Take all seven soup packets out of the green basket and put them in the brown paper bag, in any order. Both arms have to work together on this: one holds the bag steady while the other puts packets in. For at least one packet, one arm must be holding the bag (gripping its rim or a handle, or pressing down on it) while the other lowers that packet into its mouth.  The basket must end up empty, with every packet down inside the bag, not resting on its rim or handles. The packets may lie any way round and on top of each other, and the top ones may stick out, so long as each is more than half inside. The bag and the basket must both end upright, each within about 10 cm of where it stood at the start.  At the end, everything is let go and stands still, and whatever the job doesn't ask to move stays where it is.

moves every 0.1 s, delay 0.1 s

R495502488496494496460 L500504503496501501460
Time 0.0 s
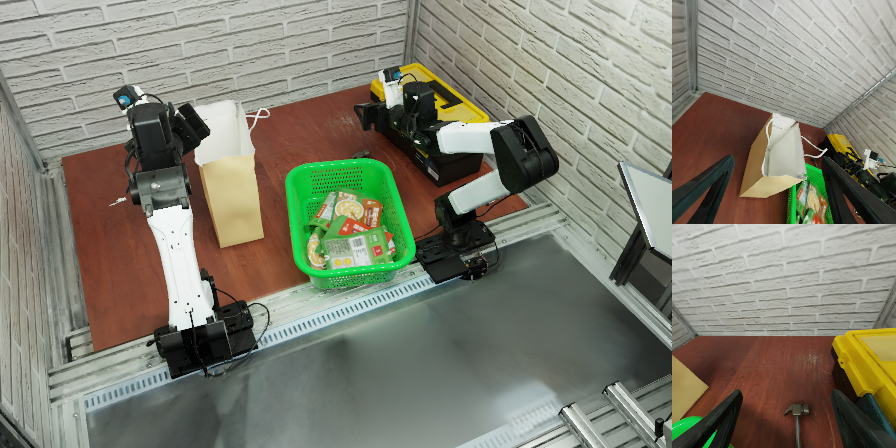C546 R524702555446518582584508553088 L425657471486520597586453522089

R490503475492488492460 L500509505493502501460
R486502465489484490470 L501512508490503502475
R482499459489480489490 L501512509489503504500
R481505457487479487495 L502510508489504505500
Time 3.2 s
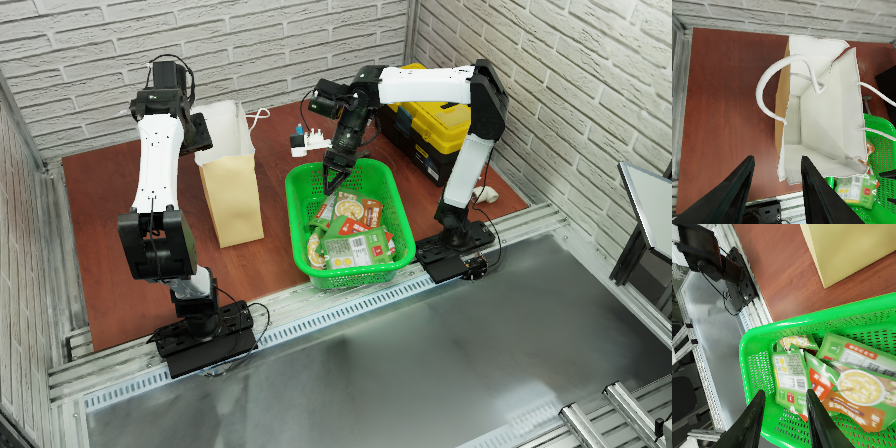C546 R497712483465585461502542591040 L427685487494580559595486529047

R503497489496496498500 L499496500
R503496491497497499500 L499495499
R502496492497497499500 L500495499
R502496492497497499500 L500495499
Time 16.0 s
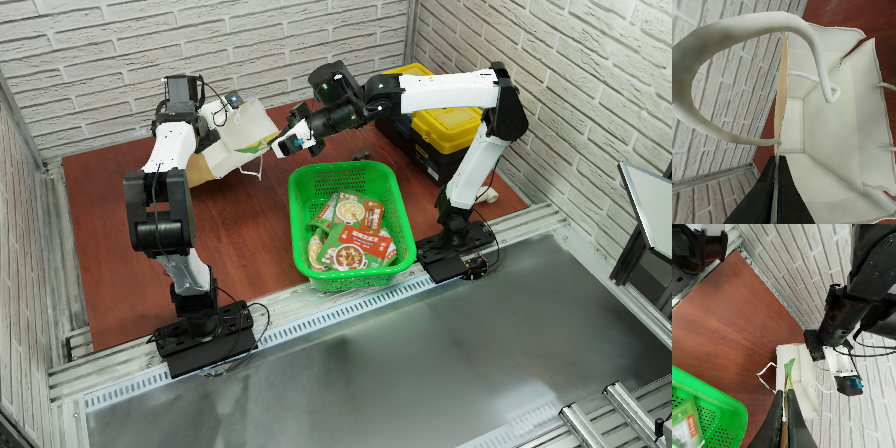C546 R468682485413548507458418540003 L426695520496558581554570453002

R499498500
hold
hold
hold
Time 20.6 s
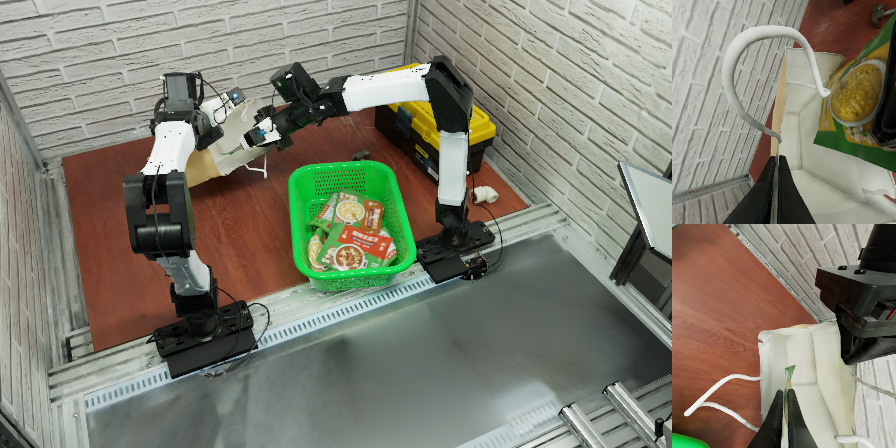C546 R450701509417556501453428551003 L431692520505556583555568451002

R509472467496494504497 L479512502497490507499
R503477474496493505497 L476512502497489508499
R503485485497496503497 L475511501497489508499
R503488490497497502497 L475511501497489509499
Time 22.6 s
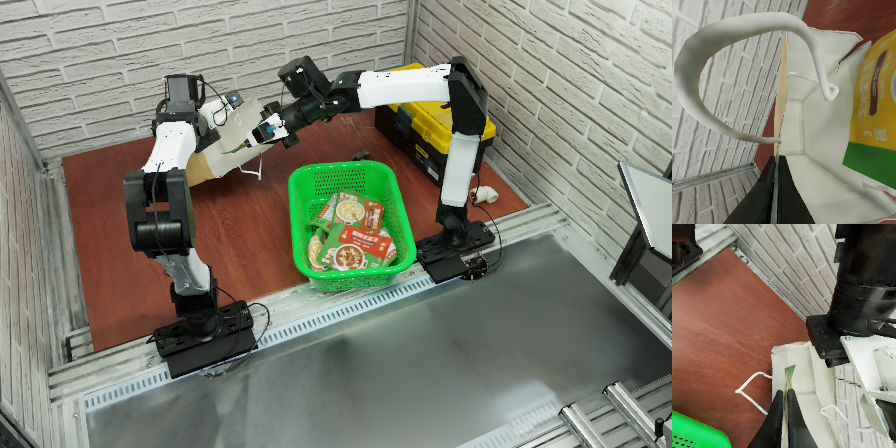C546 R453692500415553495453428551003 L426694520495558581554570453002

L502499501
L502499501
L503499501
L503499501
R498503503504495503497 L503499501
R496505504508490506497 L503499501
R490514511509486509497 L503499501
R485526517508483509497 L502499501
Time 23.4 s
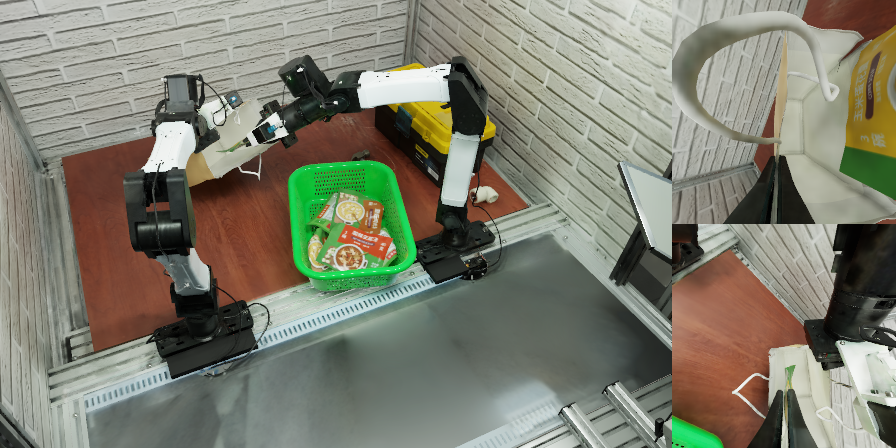C546 R453691500413549493453424546003 L426694520495558581554570453002

R478536522506485507497 L502499501
R475537520504486506497 L502499501
R481527512503489505497 L502499501
R483518510502492505497 L502499501
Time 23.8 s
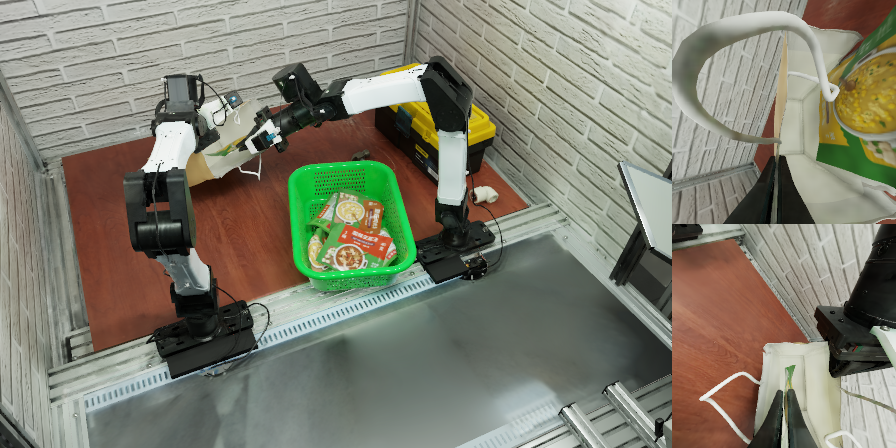C546 R446702507413546485452421537003 L426694520495558581554570453002

R484509510502494505497 L502499501
R484508513502496505497 L502499500
R486509514502498503497 L502499500
R492509510 L502499500
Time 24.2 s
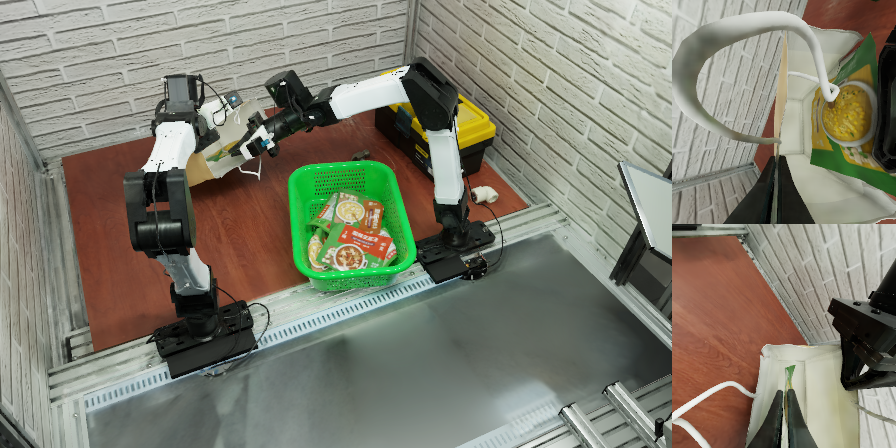C546 R441706509412544482452419534003 L426695520495558581554570453002

R493508509 L502499500
R494507509
R493508510
R494510510
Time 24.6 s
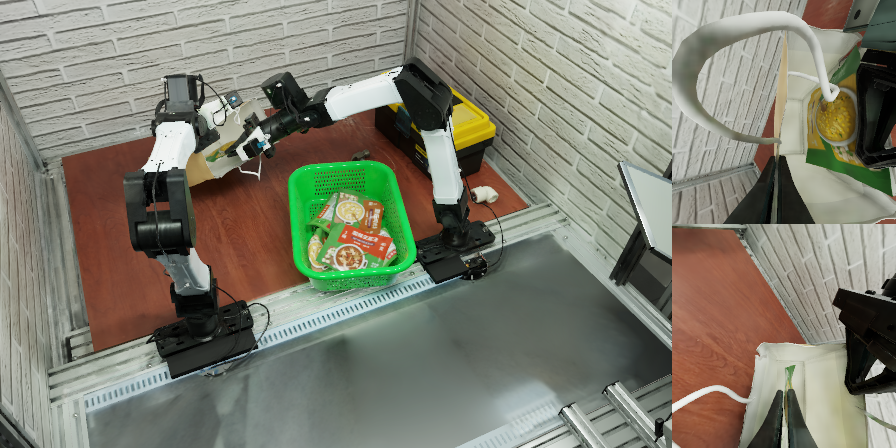C546 R439708511412543482453418533003 L426695520495558581554570453002

R495511509
R495510509
R496508508
R497506507
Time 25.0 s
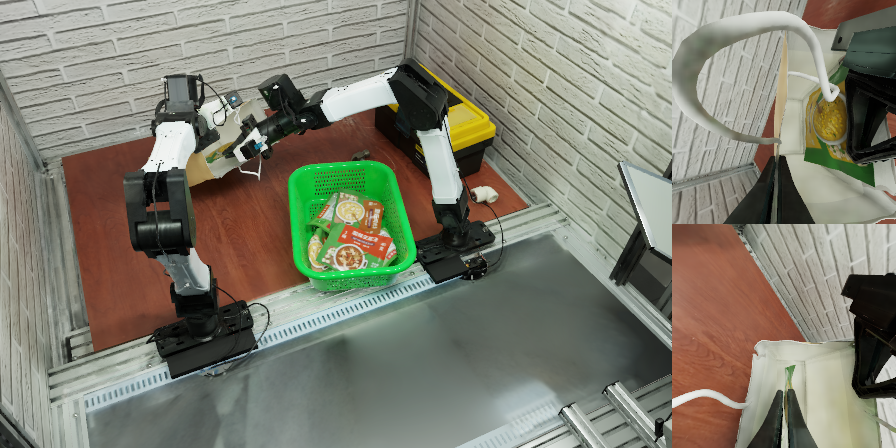C546 R437710512412544482453418533003 L426695520495558581554570453002

R499505506
R500504506
R500505506
R500505506
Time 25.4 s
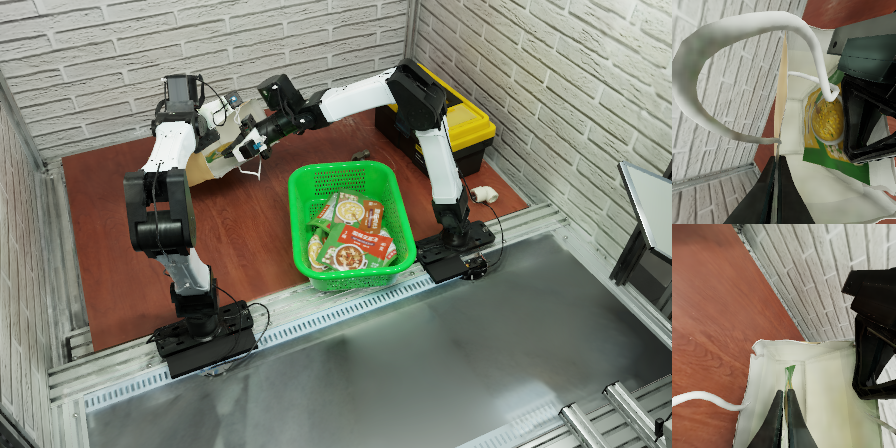C546 R437710512412543482453418533003 L426695520495558581554570453002

R500505505
R500503502
hold
hold
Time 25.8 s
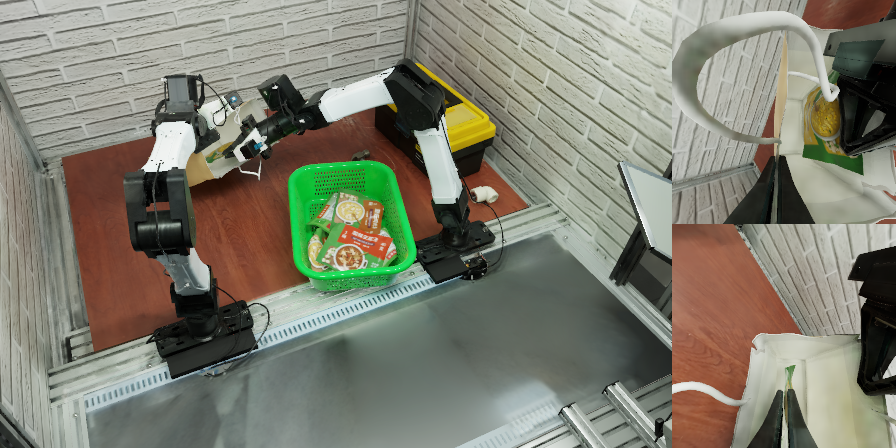C546 R437711514412543481453418533003 L426695520495558581554570453002

hold
hold
hold
R501499500500500500525
R503499500500500500525
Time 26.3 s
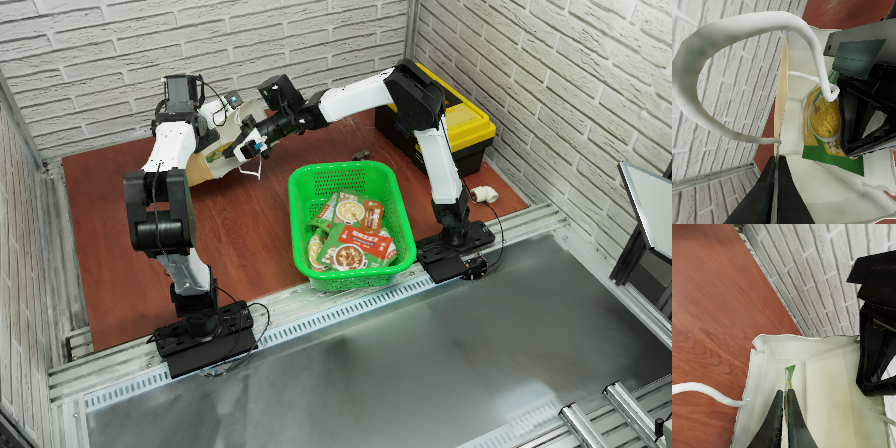C546 R437711514412543481453418532006 L426695520495558581554570453002

R518489497499500500520
R533479494
R545475490497502498512
R550471487496503496511
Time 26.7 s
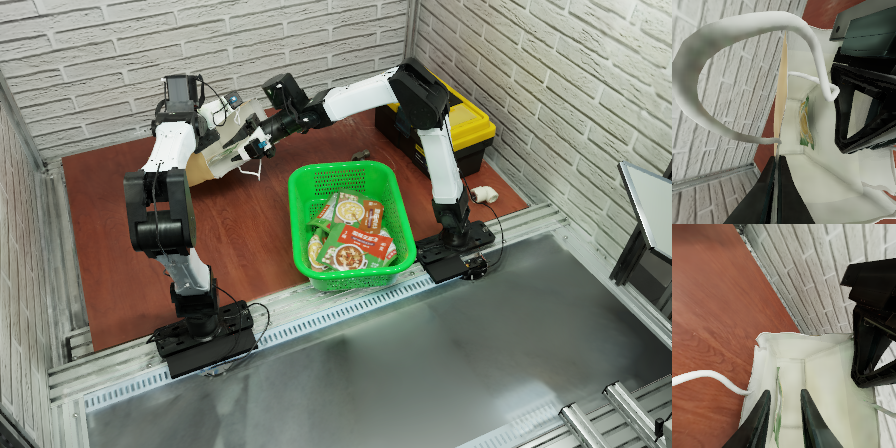C546 R441708514411542481454418533031 L426695520495558581554570453002

R536483488496503496506
R531499490490507489500
R529512491484511483500
R533516491480515479500
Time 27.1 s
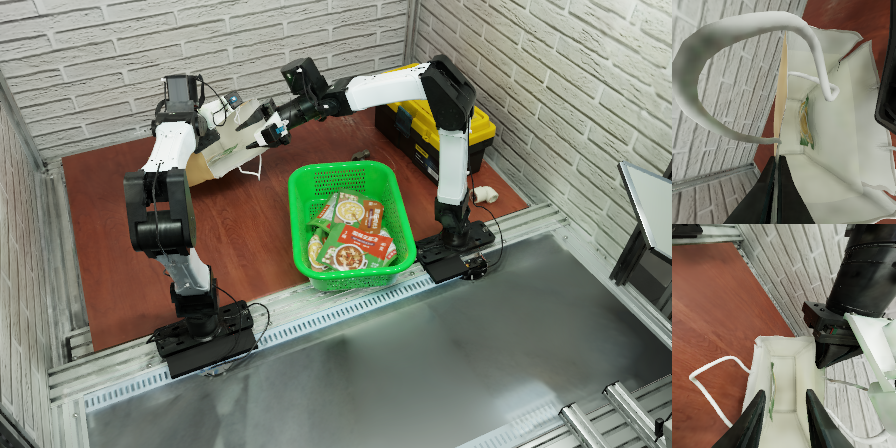C546 R449698511410541483456418535039 L426695520495558581554570453002

R536512491480518479500
R537509489480519479500
R536510486479519479500
R536511486479520478500
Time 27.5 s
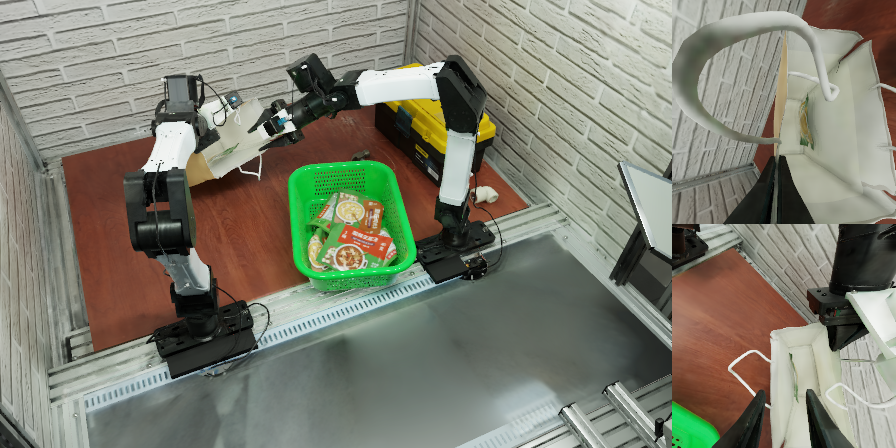C546 R457698510415551487451432554039 L426695520496558581554570453002

R536510487479520478500
R536506488480520479500
R536504488480520480500
R537505488480520480500
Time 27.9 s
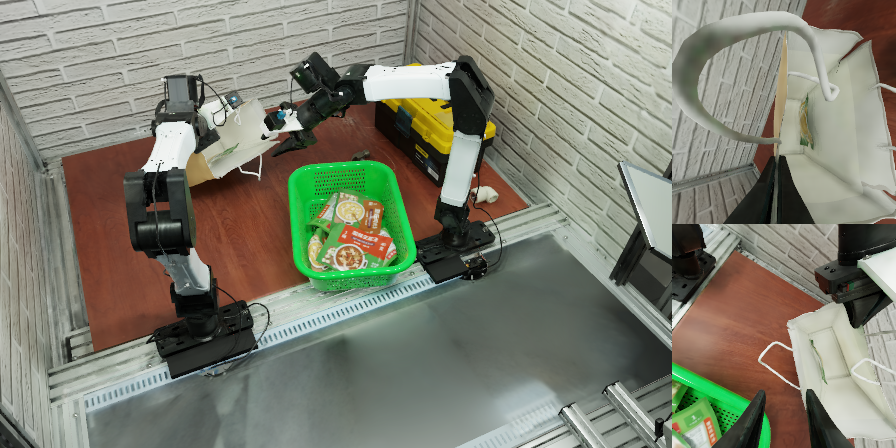C546 R464700507423563490451453573039 L426695520496558581554570453002

R538506487480520479500
R538508486481519479500
R539508485481519479500
R540509485481519480500
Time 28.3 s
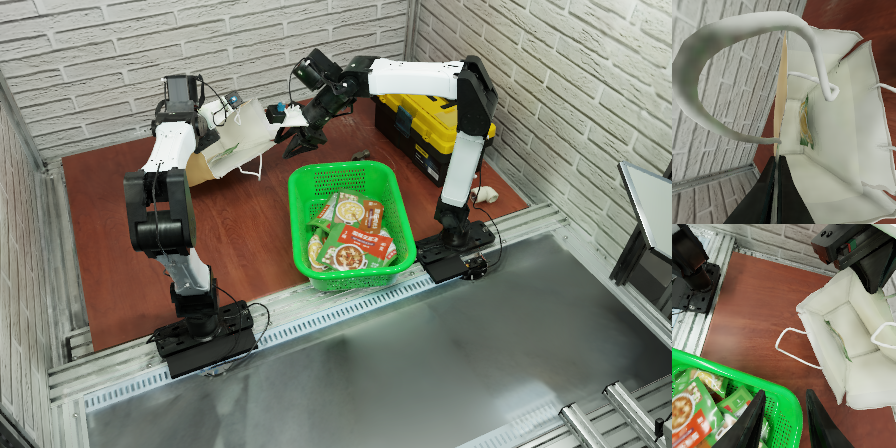C546 R472700504433573489459475588039 L426695520496558581554570453002

R540509485481519480500
R540510485481519480500
R539510485482519480500
R540511485482519480500
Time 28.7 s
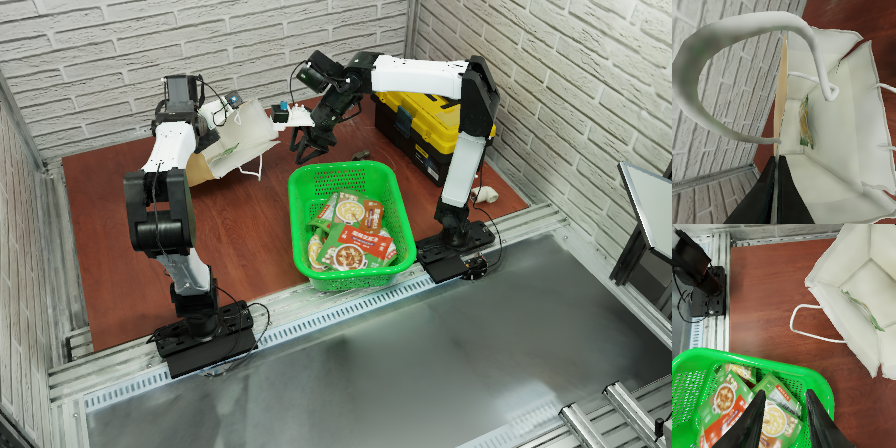C546 R480703501443581486472497596039 L426695520496558581554570453002

R540511485482519480500
R540511485481519480500
R540512485481519480500
R540513484480519480500
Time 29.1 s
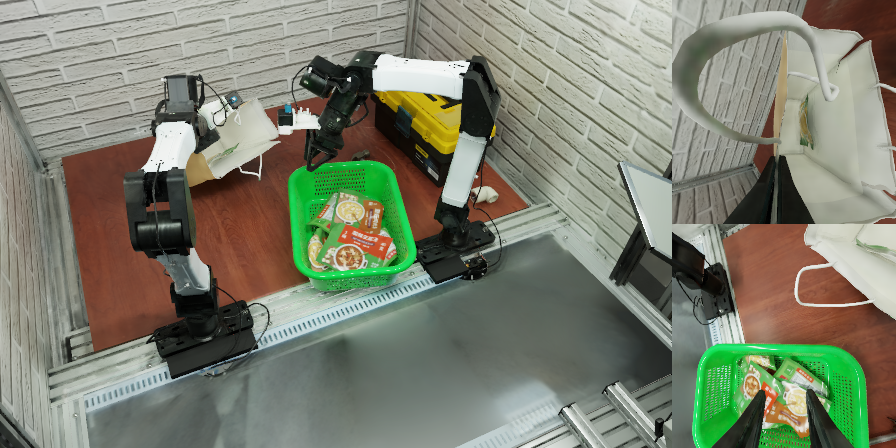C546 R487706498454587481489516598039 L426695520496558581554570453002

R542515483480519480500
R542518482479518480500
R543519481479518479500
R540518482479518479500
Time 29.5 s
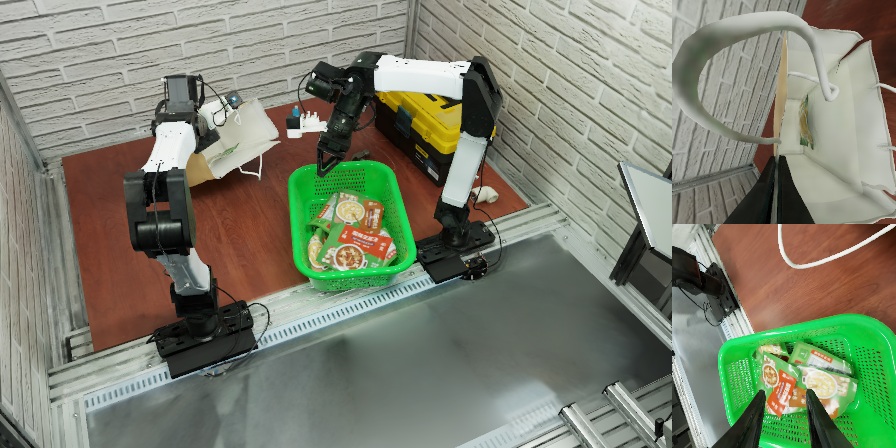C546 R494710496462589473509532594039 L426695520496558581554570453002

R538517482479518479500
R537519482479517480500
R536521481478516481500
R532530482478510487500
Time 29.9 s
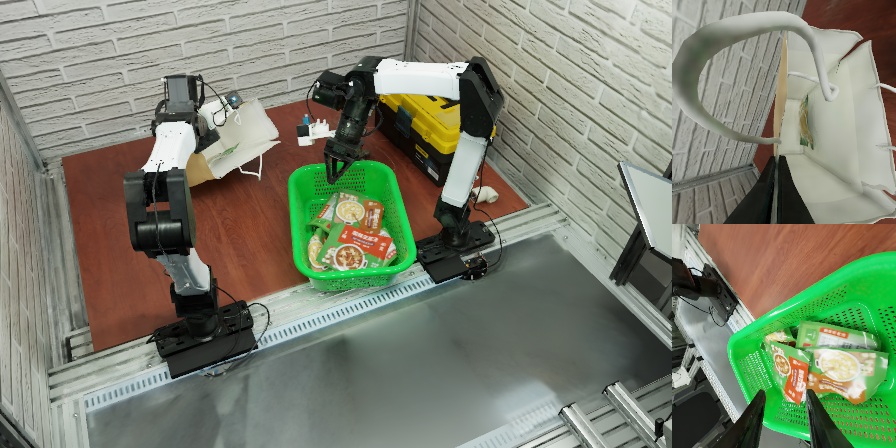C546 R501715494470588463529545584039 L426695520496558581554570453002

R526534484480506493500
R520534485482502498500
R513528487485500502500
R508522489488498503500
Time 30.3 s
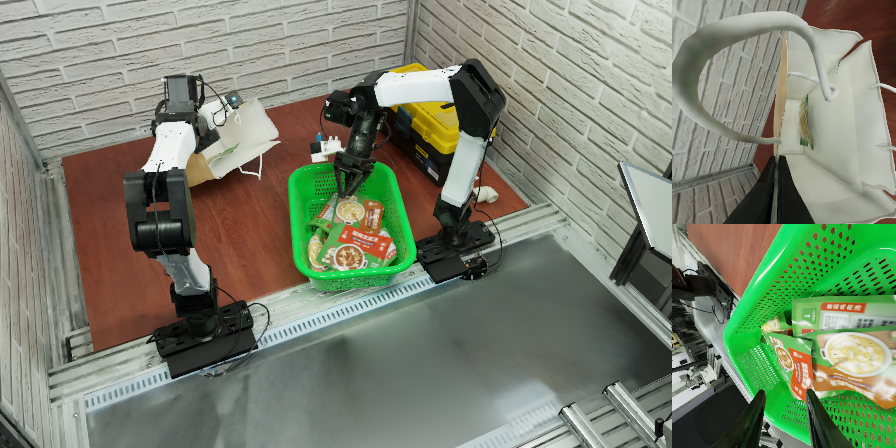C546 R507725492471582451539557572039 L426695520496558581554570453002

R507519490489498503500
R507516490490498502500
R509514489491498501500
R510513489492498499500
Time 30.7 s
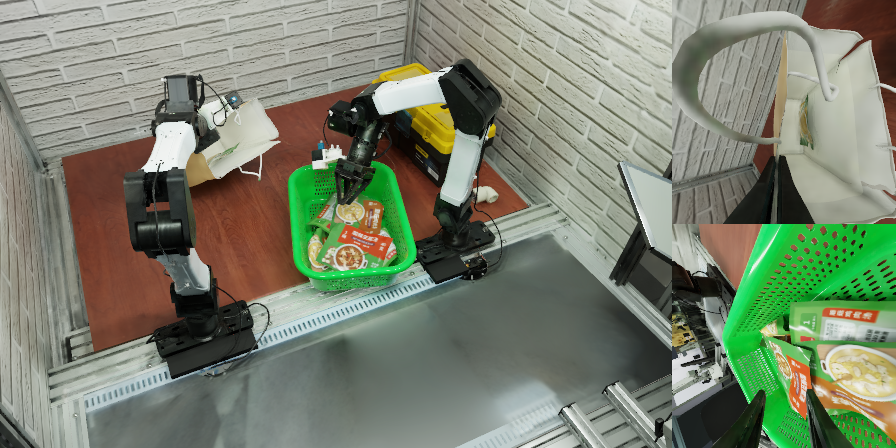C546 R506730492466577445535564568039 L426695520496558581554570453002

R511512489492498499500
R511512489491499498500
R512512489491499498500
R512509488492499497500
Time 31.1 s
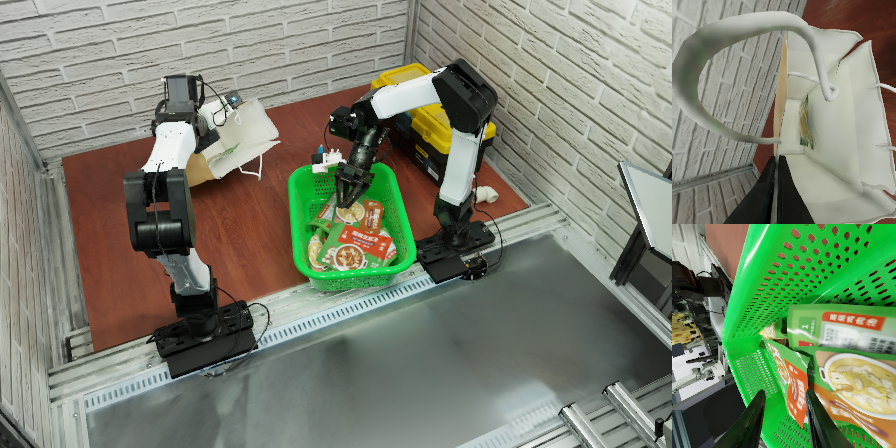C546 R506733492464574443533567566039 L426695520496558581554570453002

R512506488494499497500
R512504488494499496500
R513503488494499496500
R514503488494499495500
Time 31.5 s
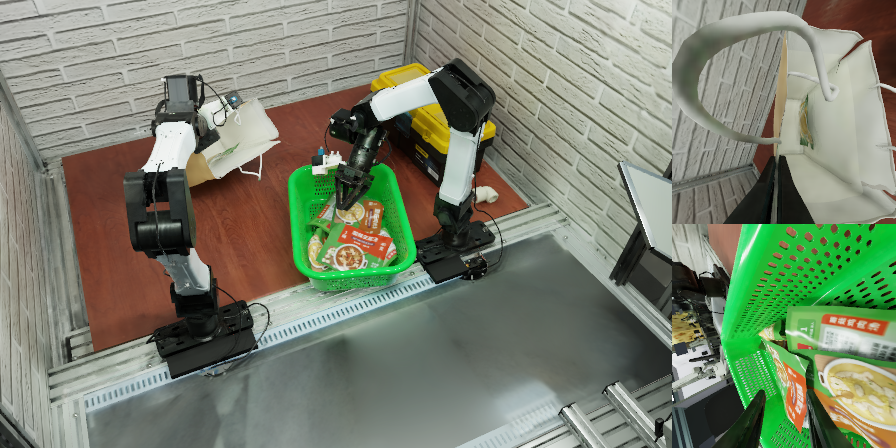C546 R506734492463572442532569565039 L426695520496558581554570453002

R514503488494499495500
R513503490495499495500
R509501493496500496500
R505500496498500497500
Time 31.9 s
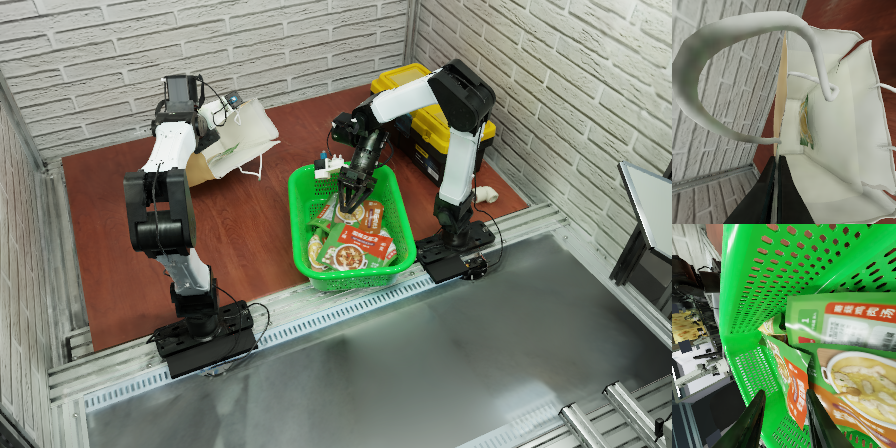C546 R508735490466571439533570563039 L426695520496558581554570453002

R503500498
hold
hold
hold
